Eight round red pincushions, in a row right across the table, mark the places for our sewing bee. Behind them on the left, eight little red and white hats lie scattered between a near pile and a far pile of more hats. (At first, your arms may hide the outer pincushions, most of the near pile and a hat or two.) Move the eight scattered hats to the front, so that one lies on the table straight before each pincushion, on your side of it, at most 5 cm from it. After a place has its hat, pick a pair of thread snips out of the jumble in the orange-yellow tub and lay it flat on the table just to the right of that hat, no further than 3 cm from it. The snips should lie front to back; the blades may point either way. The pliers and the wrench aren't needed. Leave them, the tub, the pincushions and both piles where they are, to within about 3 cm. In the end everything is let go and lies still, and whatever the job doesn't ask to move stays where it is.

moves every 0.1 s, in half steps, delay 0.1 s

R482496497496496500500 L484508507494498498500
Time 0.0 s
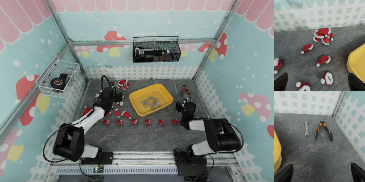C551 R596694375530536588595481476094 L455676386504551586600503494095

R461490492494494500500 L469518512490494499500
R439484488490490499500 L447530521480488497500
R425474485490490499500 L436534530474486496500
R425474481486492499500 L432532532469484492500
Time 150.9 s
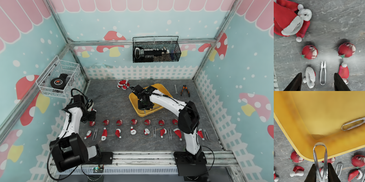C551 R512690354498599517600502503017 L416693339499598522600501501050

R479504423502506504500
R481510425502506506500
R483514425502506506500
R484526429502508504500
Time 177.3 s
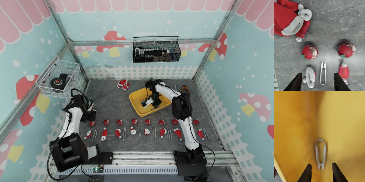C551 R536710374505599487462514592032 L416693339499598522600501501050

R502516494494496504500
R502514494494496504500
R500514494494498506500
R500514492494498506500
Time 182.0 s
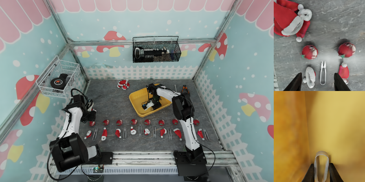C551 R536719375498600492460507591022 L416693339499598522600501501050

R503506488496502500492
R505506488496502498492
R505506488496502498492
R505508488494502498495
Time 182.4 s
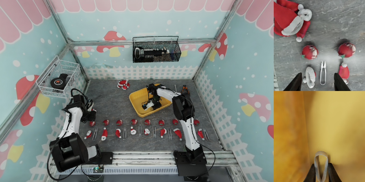C551 R536719375498600493460506591019 L416693339499598522600501501050

R505494486494502498506
R505482486
R503458486
R503436486496504498500
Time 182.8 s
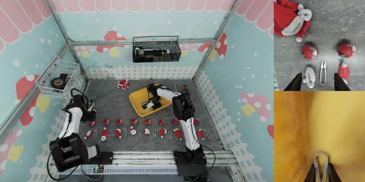C551 R537719374499600491460508591019 L416693339499598522600501501050

R490410497502512502500
R478394503506520506500
R460386504510528507500
R448386501511534509500
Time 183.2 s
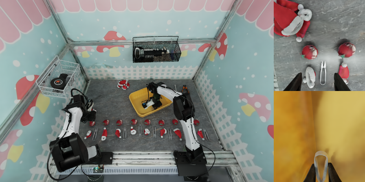C551 R536712373499599489466510594019 L416693339499598522600501501050

R430400494511536509500
R419414491509540509500
R415430489508542508500
R419446493506540508500
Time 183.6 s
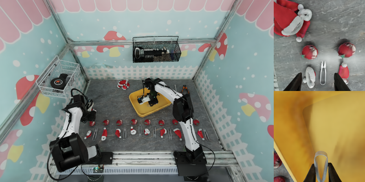C551 R526700374495600495481504598019 L416693339499598522600501501050

R442470494502532506500
R452488495500528504500
R458496499500524502500
R456490503502522504500
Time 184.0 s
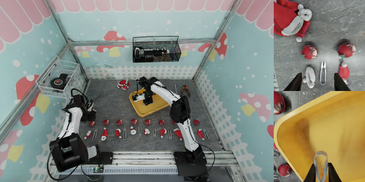C551 R517696372492600498496502600019 L416693339499598522600501501050

R456486503504516504500
R464486502504514504500
R470488502504510504500
R472490504504510502500
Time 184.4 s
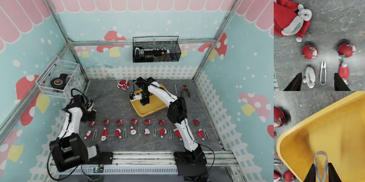C551 R512695372491600499504502600019 L416693339499598522600501501050

R472490504504508502500
R470488504504508504500
R474490502504506502500
R480490503504504502500
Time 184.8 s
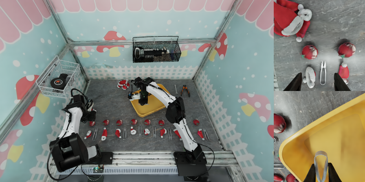C551 R509695372491600499508502600019 L416693339499598522600501501050

R484490505
R488492505
R490490507
R488490507506500502500
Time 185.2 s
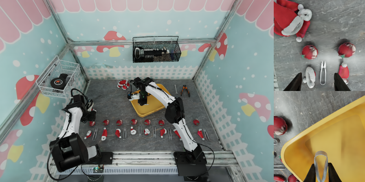C551 R508695372491600499509502600019 L416693339499598522600501501050

R490492507
R494496502
R498498504
R500500504
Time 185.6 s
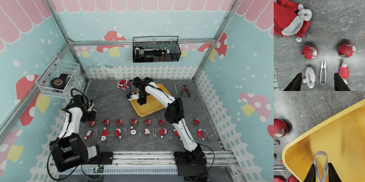C551 R507694372490600500509501600019 L416693339499598522600501501050

R500500504
hold
hold
R485498491500508504500
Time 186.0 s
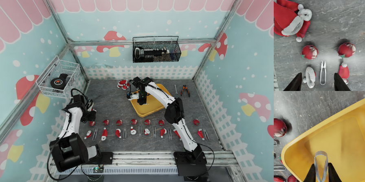C551 R507694372491600501509500600019 L416693339499598522600501501050

R471494478498514504500
R449492459496526506500
R436486444494534508500
R430484438493544510500
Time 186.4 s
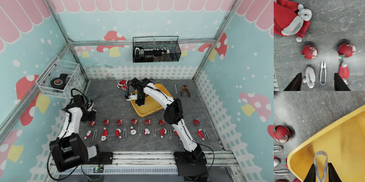C551 R502694369490599501516501599019 L416693339499598522600501501050

R430482440493550512500
R432484442493556514500
R432486444493558514500
R435494446493560516500
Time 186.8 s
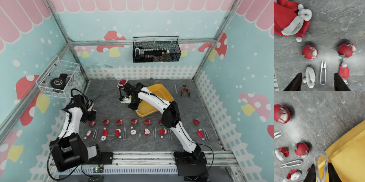C551 R490695358488599501539504592019 L416693339499598522600501501050

R433496448493562518500
R435498450493562518500
R431488454495562520500
R427482456497562522500
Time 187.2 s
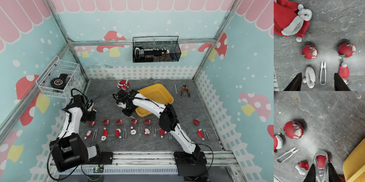C551 R482700349486599500560508580019 L416693339499598522600501501050

R429484456497562522500
R431490454495562520500
R433492456495562518500
R431494456495562518500
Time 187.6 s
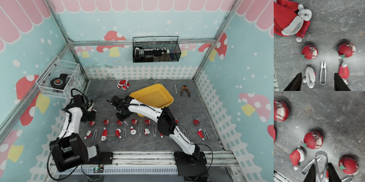C551 R471701340480598503579514560019 L416693339499598522600501501050

R431502458497562516500
R429514460497562514500
R428522462497562514500
R430530466497560514500
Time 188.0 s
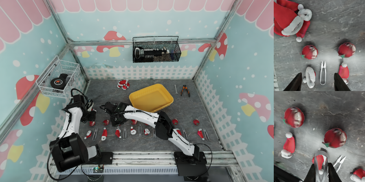C551 R461703330476597506591521536019 L416693339499598522600501501050

R438532470497556512500
R455520485499542510500
R464522496501536510500
R472522502502530508500
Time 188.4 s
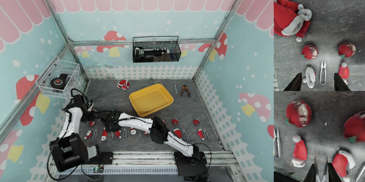C551 R452709323475596508596524514019 L416693339499598522600501501050

R474524504504528508500
R478518503504520508500
R482516505504514506500
R489516509504508506500
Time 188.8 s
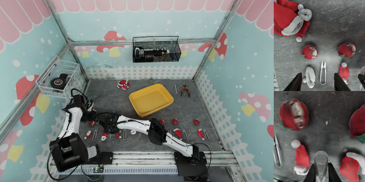C551 R449713322473596511596527502019 L416693339499598522600501501050

R495522510504506502500
R498528508504504500500
R498522508
R500524508
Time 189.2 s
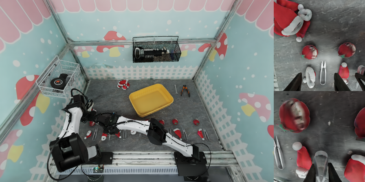C551 R448715322472595511596528500019 L416693339499598522600501501050

R500528508
R502526508
R502522508
R502516508
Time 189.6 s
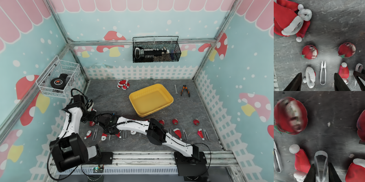C551 R448717322472595511596528500019 L416693339499598522600501501050

R502512508
R502512508
R504512506
R502510506
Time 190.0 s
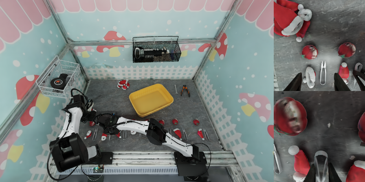C551 R448718322472595512596528500019 L416693339499598522600501501050

R502506504
hold
hold
hold
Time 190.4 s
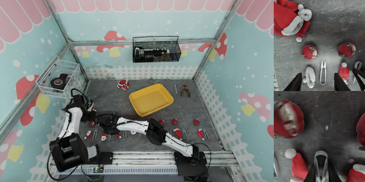C551 R448718323473595513596528500019 L416693339499598522600501501050

hold
hold
R500498498500500500514
hold
hold
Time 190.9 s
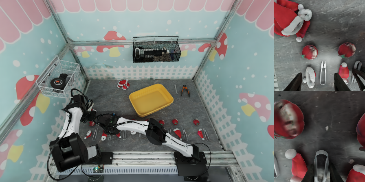C551 R448718323472595513596528500027 L416693339499598522600501501050

R504500500500500498493
R504500500
R504500498
R504480500
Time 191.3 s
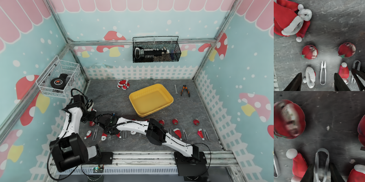C551 R448718323472595513596528500026 L416693339499598522600501501050

R502462500
R498434500502500506500
R494410502503500512500
R496398502505500516500
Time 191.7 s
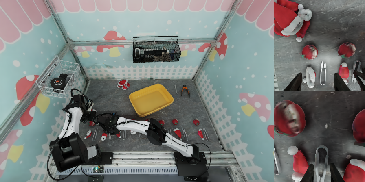C551 R449716323474596513597526500026 L416693339499598522600501501050

R492372502505500520500
R490366503507500522500
R490378503507500520500
R490410503505500516500
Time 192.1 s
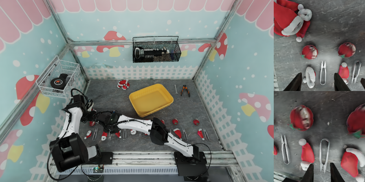C551 R449707323471595514596529500026 L416693339499598522600501501050

R492432502503500514500
R492444500503500512500
R492444500503500512500
R492444500503500512500
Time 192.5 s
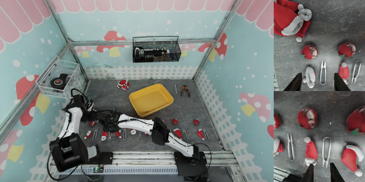C551 R449704323470594515595531500026 L416693339499598522600501501050

R492444500503500512500
R492448500503500512500
R492460500503500510500
R494480500
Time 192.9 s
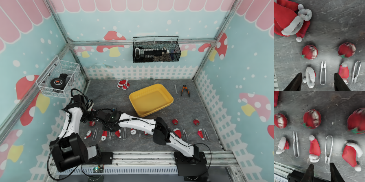C551 R449698323466593516594534501025 L416693339499598522600501501050

R494500500
R496508500
R496508500
R496510500
R496510500
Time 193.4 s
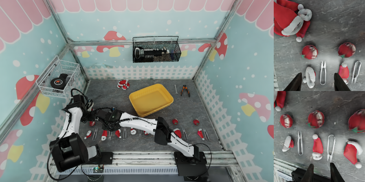C551 R448696323464592516593536501025 L416693339499598522600501501050

R498510500
R498510500
R500510500
R500510500
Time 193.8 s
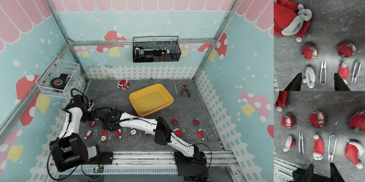C551 R448695323464592516593537501025 L416693339499598522600501501050

R500510500
R500510500
R500510500
R502512500
R502510500
R502508500
R502506500
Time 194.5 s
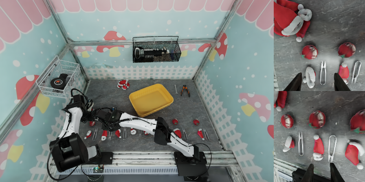C551 R448696323464592516593536501025 L416693339499598522600501501050

R502504500
hold
hold
hold
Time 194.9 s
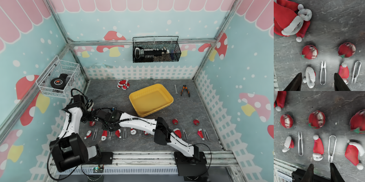C551 R448696323464592516593536501025 L416693339499598522600501501050

hold
hold
hold
hold
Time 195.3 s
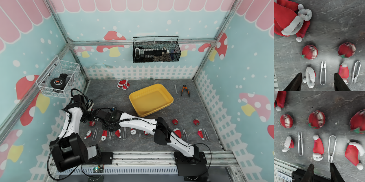C551 R448696323464592516593536501025 L416693339499598522600501501050

hold
hold
hold
hold
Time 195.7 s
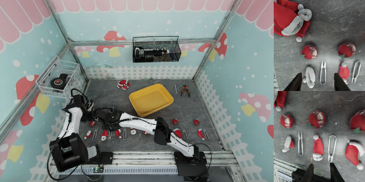C551 R448696323464592516593536501025 L416693339499598522600501501050

done
